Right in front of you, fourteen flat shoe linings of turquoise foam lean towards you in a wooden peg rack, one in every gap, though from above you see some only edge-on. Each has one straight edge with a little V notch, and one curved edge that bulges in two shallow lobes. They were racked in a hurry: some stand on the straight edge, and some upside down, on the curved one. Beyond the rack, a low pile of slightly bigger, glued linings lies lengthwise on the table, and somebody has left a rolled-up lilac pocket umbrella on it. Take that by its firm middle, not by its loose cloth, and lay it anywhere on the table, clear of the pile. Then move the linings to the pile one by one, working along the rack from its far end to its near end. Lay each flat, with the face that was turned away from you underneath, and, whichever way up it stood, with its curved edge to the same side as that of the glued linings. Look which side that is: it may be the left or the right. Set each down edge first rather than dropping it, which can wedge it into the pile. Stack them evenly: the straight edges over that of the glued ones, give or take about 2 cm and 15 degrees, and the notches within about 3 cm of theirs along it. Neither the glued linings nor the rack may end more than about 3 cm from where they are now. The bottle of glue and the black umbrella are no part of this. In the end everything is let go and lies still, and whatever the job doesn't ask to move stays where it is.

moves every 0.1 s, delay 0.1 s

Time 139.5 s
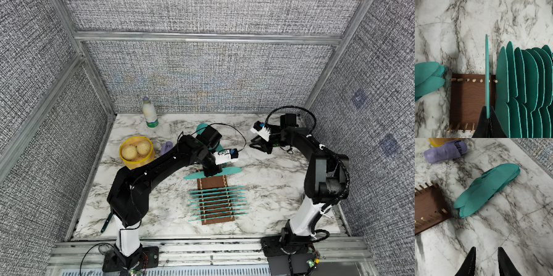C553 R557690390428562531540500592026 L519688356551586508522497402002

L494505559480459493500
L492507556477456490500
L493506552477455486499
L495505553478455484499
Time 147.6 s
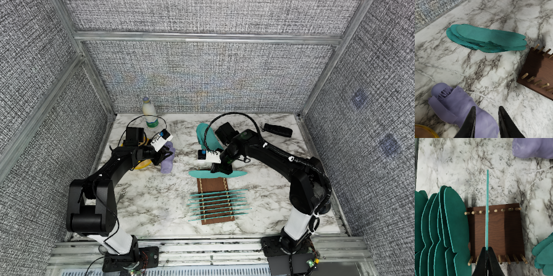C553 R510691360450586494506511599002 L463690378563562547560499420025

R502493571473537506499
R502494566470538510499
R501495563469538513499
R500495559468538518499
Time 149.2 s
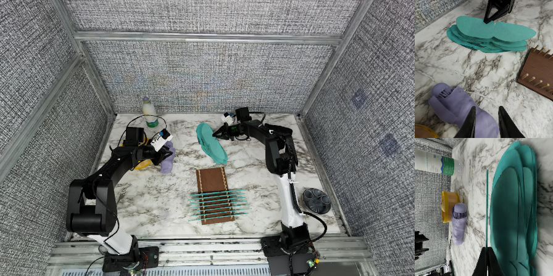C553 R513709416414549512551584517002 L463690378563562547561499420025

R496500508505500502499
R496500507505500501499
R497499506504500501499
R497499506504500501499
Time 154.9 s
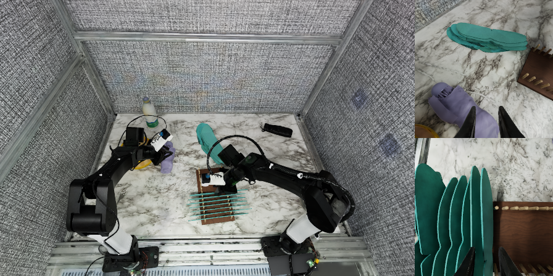C553 R514704336451587494487500599028 L463690378563562547561499421025

R496528508
R496523508
R497516506500500501471
R498512505499500500471
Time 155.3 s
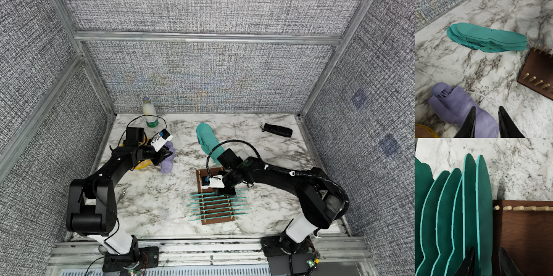C553 R513710337451587495487498599011 L463690378563562547561499421025

R499505504499500500489
R503502499497500498500
R502490500497500498500
R501478502
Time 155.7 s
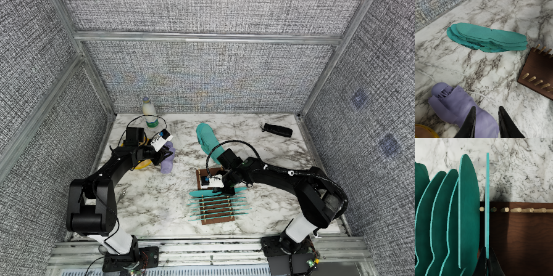C553 R513710338450587495487498599002 L463690378563562547561499421025

R500461504
R500449504
R501446506
R502450508
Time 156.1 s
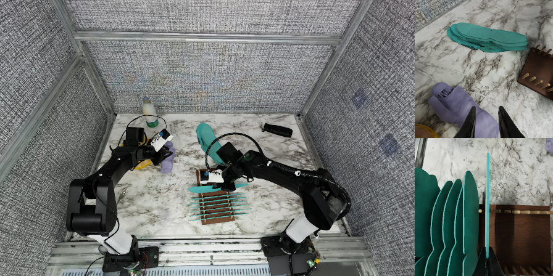C553 R511696340449586496486496599002 L463690378563562547561499421025

R505471505497501498499
R506489500496501498499
R506501496495500497499
R504502497496500498499
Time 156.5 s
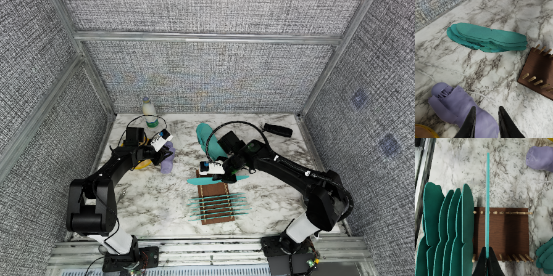C553 R512688341450587496487497599002 L463691378563562547561499421025

hold
hold
R499500502
R498499502
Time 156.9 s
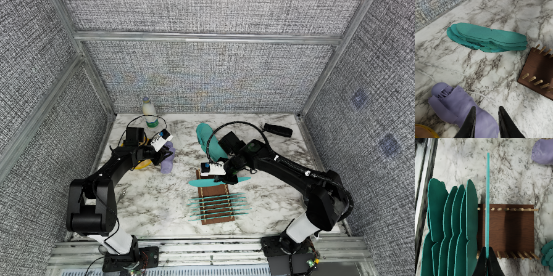C553 R513689341451587495487499599002 L463691378563562547561499421025

R497500502
R498501501
R499502500
hold
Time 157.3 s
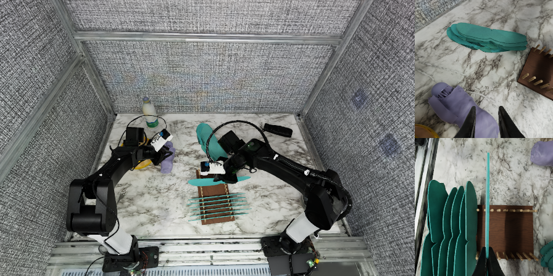C553 R512688341451587494487499599002 L463691378563562547561499421025

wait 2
R500500516496506500499
R500500531492512500499
R500501553487521500499
R501502563482527501499
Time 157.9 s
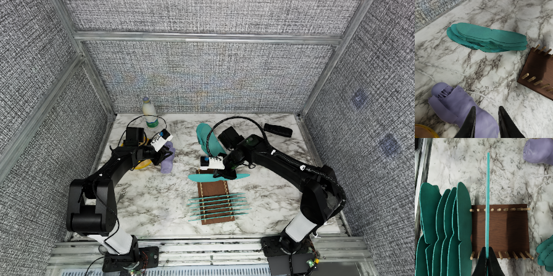C553 R512688351450586495496504600002 L463691378563562547561499421025

R500502567477531503499
R500502567473534504499
R500502565469535508499
R499502563467536511499
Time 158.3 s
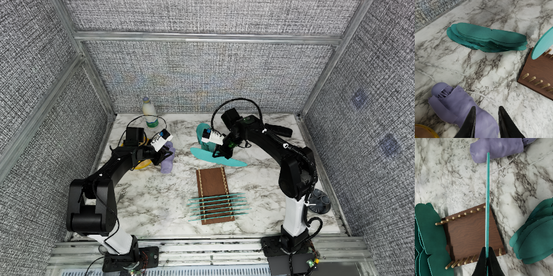C553 R512689378444583496528524593002 L463691378563562547561499421025

R499504560466537515499
R498504558466537518499
R496504556467537521499
R495503558469536524499
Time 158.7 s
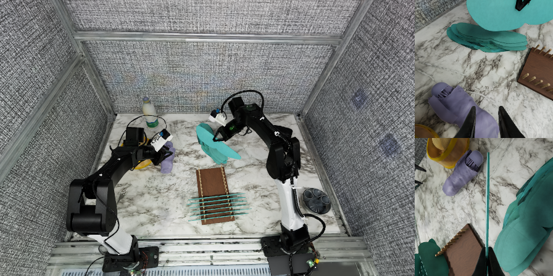C553 R513692399430571497553555565002 L463691378563562547561499421025

R494502556474534526499
R492500556479532527499
R491513539487522520499
R491529524493513513499
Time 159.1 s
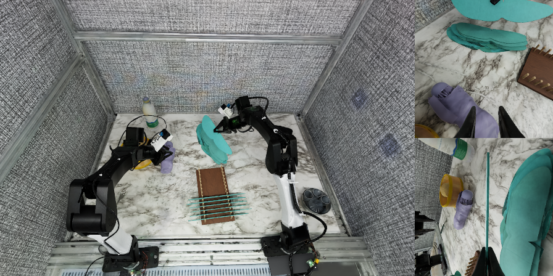C553 R514694415417554508554578530002 L463691378563562547561499421025

R492538512497506507499
R493540507499503504499
R494531506
R495521505
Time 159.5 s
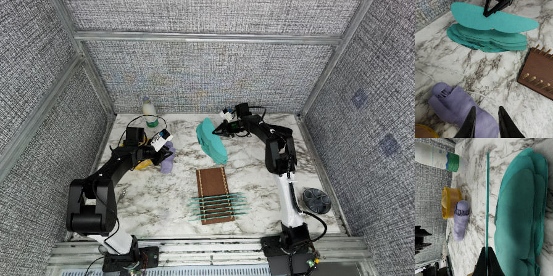C553 R513706416415551510552582523002 L463691378563562547561499421025

R495513503503500502499
R496510502
R496510500
R496509500
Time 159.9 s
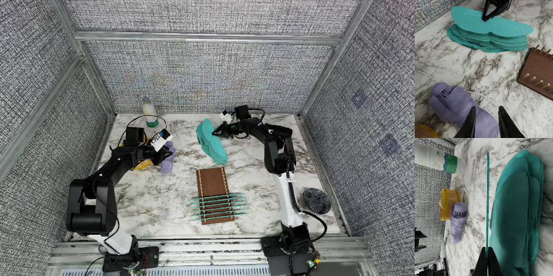C553 R512707418414549511551582526002 L463691378563562547561499421025

R497510499
R497510499
R497510499
R497510498
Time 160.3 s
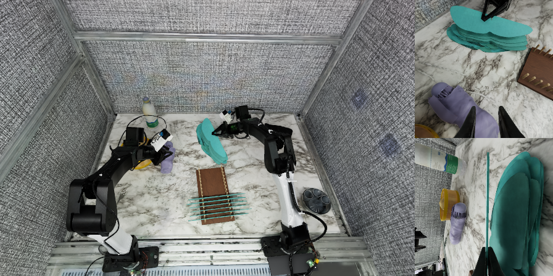C553 R512708418414549511550582526002 L463691378563562547561499421025

R498507498
R498502499
R499498501
R499498501
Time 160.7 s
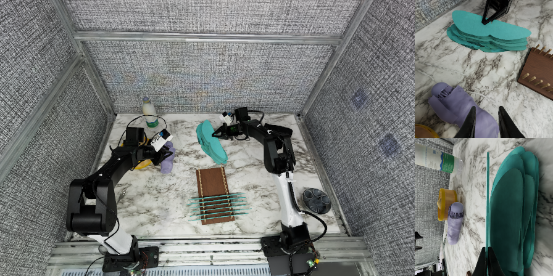C553 R512710418414549511550583525002 L463691378563562547561499421025

R500498501
hold
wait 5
R500494501501500500524
R500489501502500500524
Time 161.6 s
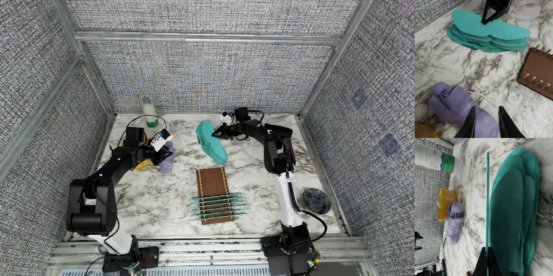C553 R512710418414549511550583525007 L463691378563562547561499421025

R506483505503501500517
R513477509504503501500
R525469515506505501500
R537463520507508501500
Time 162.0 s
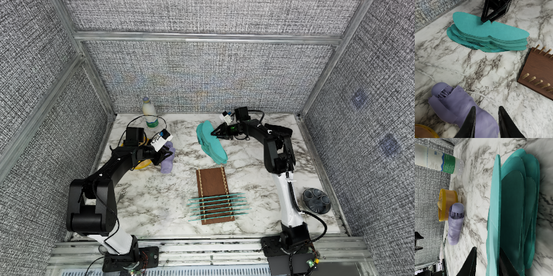C553 R513709418414549512551583525024 L463691378563562547561499421025

R532461494514498497500
R520459464520486493500
R503463434525475489500
R494469421528469486500
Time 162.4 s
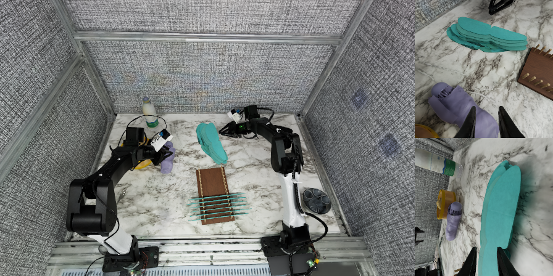C553 R523703414415551514553577536024 L463691378563562547561499421025

R489482415529466485500
R490493414528466484500
R492499416528467483500
R493500417527468483500
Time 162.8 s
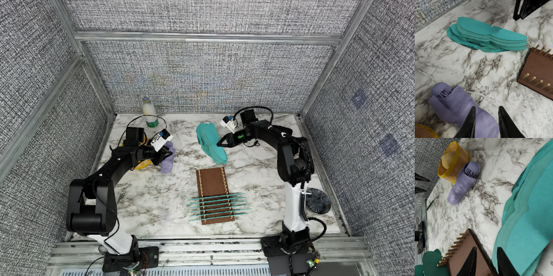C553 R518700387420560499543558570024 L463691378563562547561499421025

R494499419528469483500
R495498421528469484500
R496500422528470484500
R497501424527470483500
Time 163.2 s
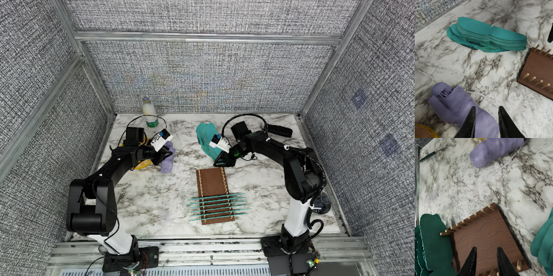C553 R513700361431572491522532592024 L463691378563562547561499421025

R498503429526472484500
R500503435525474484500
R504505450521480487500
R506504463517485489500
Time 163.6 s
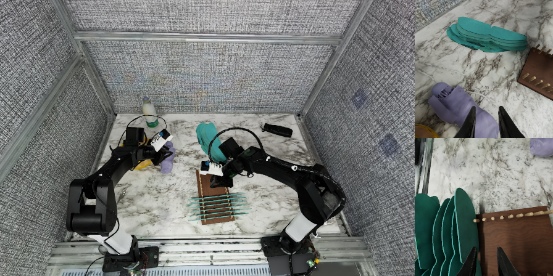C553 R508700337444582490494508599024 L463691378563562547561499421025

R509504482511493492500
R511503494507498494500
R511502500504500496500
R511500499503500497500
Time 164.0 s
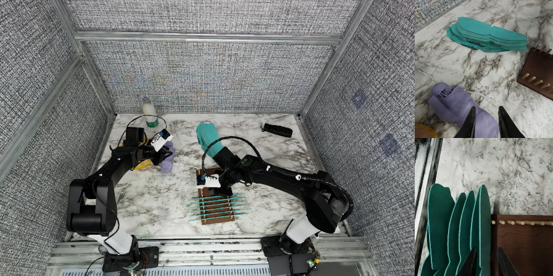C553 R508701333449585492487501599024 L463691378563562547561499421025

R510500498502500497500
R509500497502500498500
R508499497
R506499498
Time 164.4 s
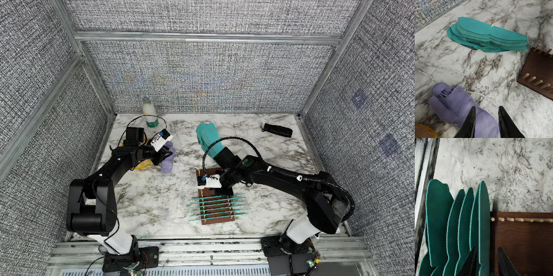C553 R510701333450586494487499599024 L463691378563562547561499421025

R503499499
hold
hold
hold
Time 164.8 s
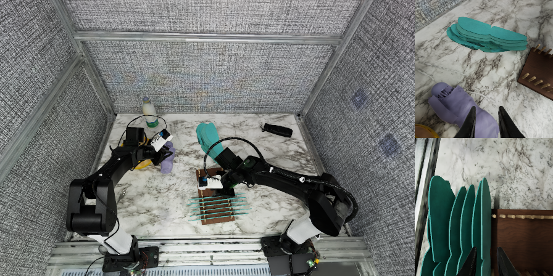C553 R511700332450587494487499599024 L463691378563562547561499421025

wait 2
R500511501
R500522502
R499529504
R496530507
R493525510
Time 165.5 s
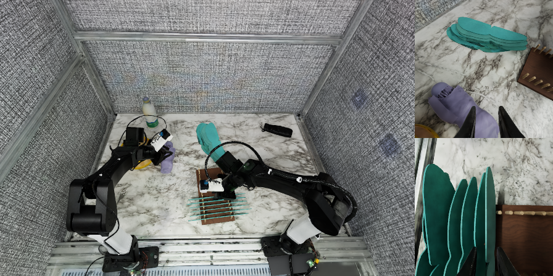C553 R512707332452587493487500599024 L463691378563562547561499421025

R493521509
R494514507501500501476
R495510504500500501475
R496502504500500501491
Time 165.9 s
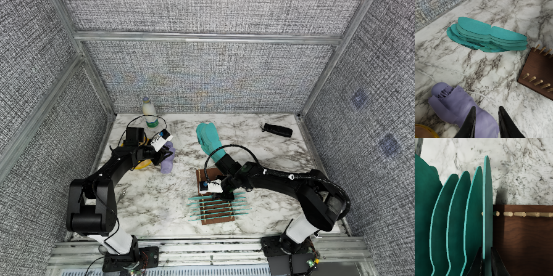C553 R511711334450586496487497599001 L463691378563562547561499421025

R498496503
R497484504
R496473504
R495457505
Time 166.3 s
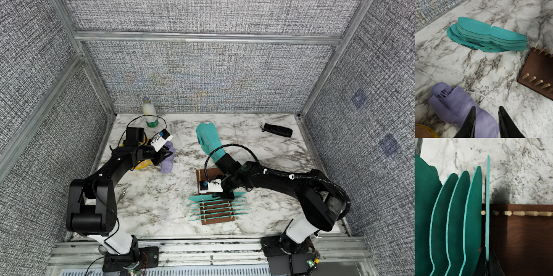C553 R511709334452587494487499599002 L463691378563562547561499421025

R496446504
R498444506
R499448508
R502469505497500498499
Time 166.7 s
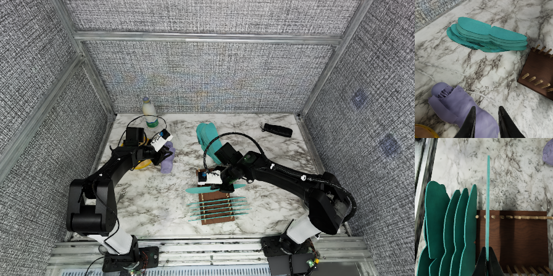C553 R509692337449586497487496599002 L463691378563562547561499421025

R503487500496500498499
R503501495495499497499
R501503496496499498499
R498501499
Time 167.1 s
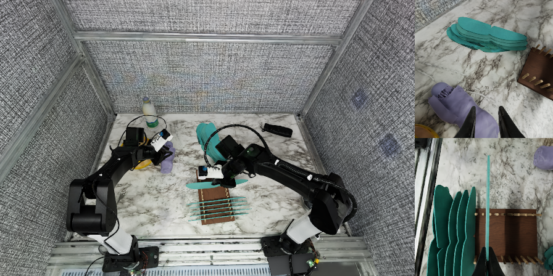C553 R511688337451587496488498599002 L463691378563562547561499421025

R497500501
R496499502
R496499502
R497498501
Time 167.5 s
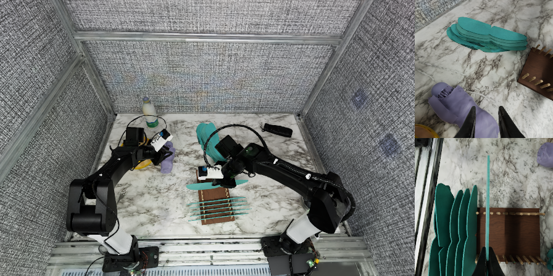C553 R511689337452587494487499599002 L463691378563562547561499421025

R498499500
hold
hold
hold
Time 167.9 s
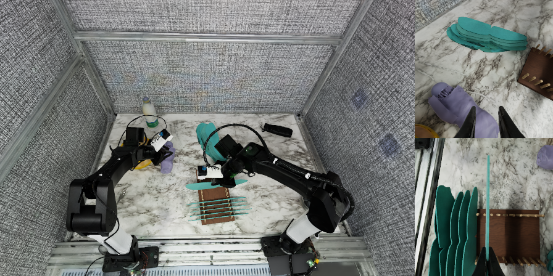C553 R510688337451587494487500599002 L463691378563562547561499421025

R500500517497507500499
R501500533494513500499
R501500555489522500499
R503502565484528500499
R503502570480532502499
